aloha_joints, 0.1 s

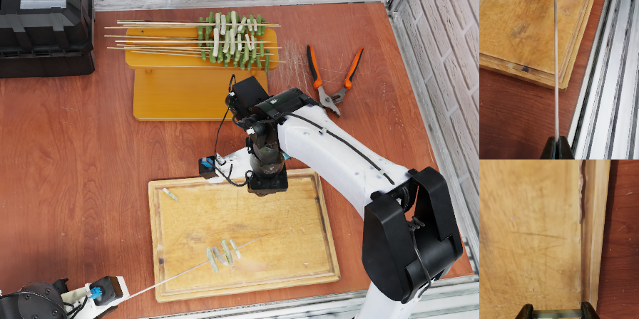R joints 30 108 82 -66 1 -63, 298 -141 77, -4 -3 -100, 100 3 -4, 34. L joints -65 25 21 -42 2 1, 78 122 107, 27 -64 -72, -92 -39 1, 1. Camera -4 -5 872, 40 -11 -91, -5 -99 10
[-1.129, 0.439, 0.372, -0.732, 0.028, 0.022, 0.01, 0.517, 1.882, 1.423, -1.147, 0.011, -1.100, 0.39]

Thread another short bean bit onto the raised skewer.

[-1.173, 0.440, 0.354, -0.701, -0.089, -0.083, 0.00, 0.515, 1.698, 1.299, -1.171, 0.014, -1.516, 0.35]
